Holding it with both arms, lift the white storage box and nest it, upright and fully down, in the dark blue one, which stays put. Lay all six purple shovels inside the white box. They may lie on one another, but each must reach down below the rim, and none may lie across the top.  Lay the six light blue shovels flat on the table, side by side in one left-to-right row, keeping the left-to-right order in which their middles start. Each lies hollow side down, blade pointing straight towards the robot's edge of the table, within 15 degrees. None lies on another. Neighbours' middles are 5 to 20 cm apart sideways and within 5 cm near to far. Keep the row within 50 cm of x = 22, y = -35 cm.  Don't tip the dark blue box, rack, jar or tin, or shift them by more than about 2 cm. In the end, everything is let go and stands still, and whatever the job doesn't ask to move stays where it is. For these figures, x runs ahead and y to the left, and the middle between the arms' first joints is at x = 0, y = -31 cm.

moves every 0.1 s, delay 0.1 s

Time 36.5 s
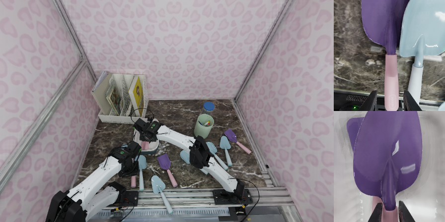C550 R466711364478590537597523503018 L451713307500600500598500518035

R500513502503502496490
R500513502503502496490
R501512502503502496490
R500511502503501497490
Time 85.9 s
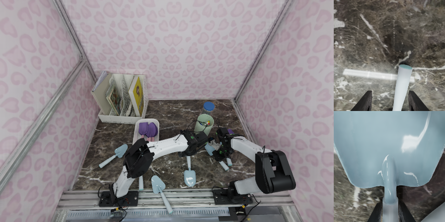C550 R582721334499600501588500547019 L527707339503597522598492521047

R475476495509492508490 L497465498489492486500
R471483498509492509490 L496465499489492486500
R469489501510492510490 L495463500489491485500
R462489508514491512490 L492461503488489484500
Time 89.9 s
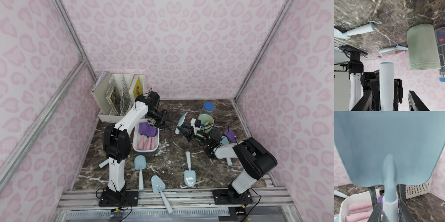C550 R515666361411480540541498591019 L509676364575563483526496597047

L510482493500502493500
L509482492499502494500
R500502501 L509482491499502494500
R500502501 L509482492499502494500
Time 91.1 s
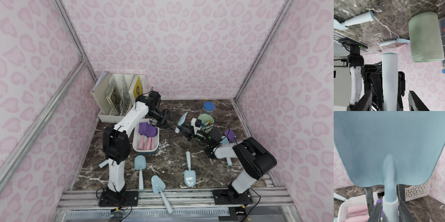C550 R515665361411479541542498591019 L511671362579559482526495596047

L500502501
L499502501
L499502500
L499502501
L499502501
L500502501
L500502501
L500502501
L500502501
L500502501
L499502500
L508509498
L517517496
L522521494
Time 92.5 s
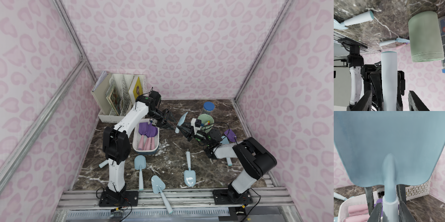C550 R515666361411480541542498591019 L513673362579558481527495596047

L522520495
L513510500501499500495
L506505504501498500495
L500503504
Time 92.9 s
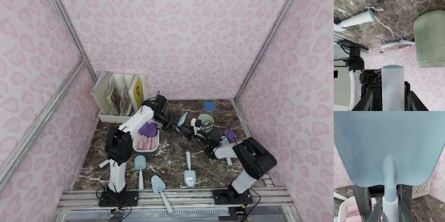C550 R515666361411480541542498591019 L519677360579558480528495596043

L499503503
L498504502
L498504501
L498503501500499501460
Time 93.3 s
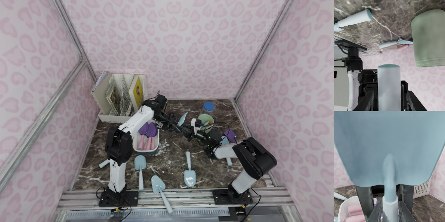C550 R515666361411480541542498591019 L519677361579558481527495596043

L497502501500499501460
L498501501500499500478
L498501500500500500478
L499500500500500500478
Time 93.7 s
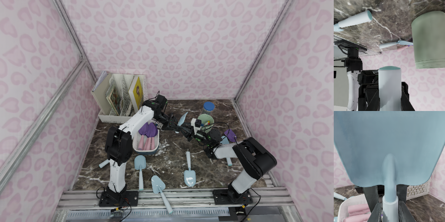C550 R515666361411480541542498591019 L519678360579559481527495596023

hold
R500498499501499500526
R500499499501499500526 L499499500
R503499498501500500522 L498499500
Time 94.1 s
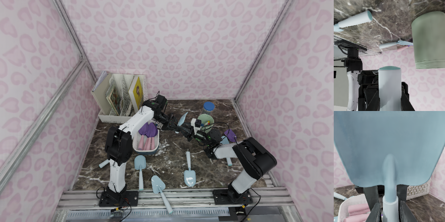C550 R515666361411480541542498591043 L519678361579559481527495596023

R507500497 L497498500
R519503492 L494495500
R530504486 L490492502
R533514488496503498500 L491492500505503503490
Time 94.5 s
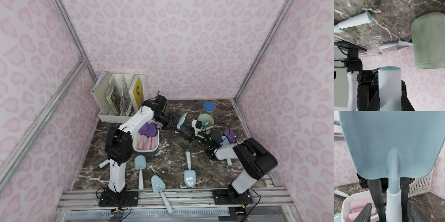C550 R519669359411482541542500591044 L518678361578559481527496596023

R529522490491504495500 L494491497511507505490
R517520494490503495500 L498492496512508505490
R518528498487505494500 L502497494513509507490
R521537501483507493500 L507501490514511509490
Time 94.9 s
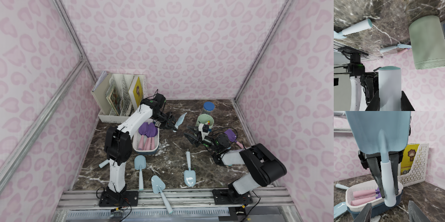C550 R527673356412488546546504589044 L516677361574565483531489594023

R521537501484507493500 L508501490513510508490
R523537501483508493500 L510504491513511508490
R525538502483510492500 L510507492514510509490
R523535502484509493500 L510505494513509508490
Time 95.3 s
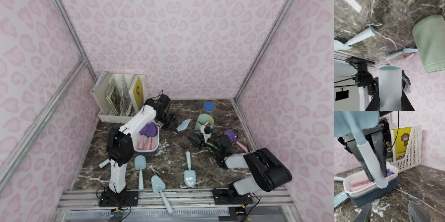C550 R534683355415501553552515584044 L518679358566573484542481589023

R526537502483510493500 L513508493514510508490
R529539502482511493500 L515509494515511509490
R527535501485511493500 L513508496513509508490
R528535501484511493500 L516510496515510508490
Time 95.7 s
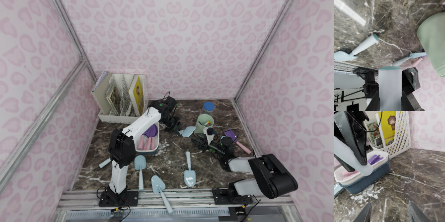C550 R542692356421515560561525575044 L523681354558580486553476581023

R531537501483512493500 L518515496515510509490
R528532501485511494500 L516515498513509508490
R530534500483512493496 L519518497514510509490
R532535500481512493500 L521522498516511510490
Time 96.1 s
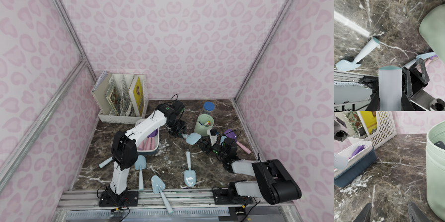C550 R550700356429527565570532564043 L527684350550586491563471572023

R527528500485510494500 L518520501513509508490
R529527500484511494500 L522523499515510509490
R531525501483512494500 L522525499516510510490
R536522504480514493500 L525528498519511511490
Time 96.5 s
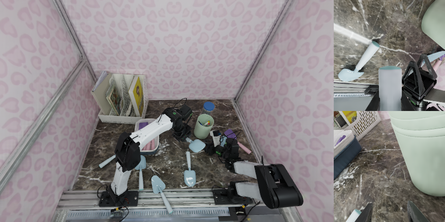C550 R559708356439542567579538548041 L532688347542591498572468562023

R539519507479515492500 L529531494520513512490
R536516504477513491500 L528532495520513513490
R534517500476512491500 L525534496521513514490
R530515494474510489500 L524534497521512514490
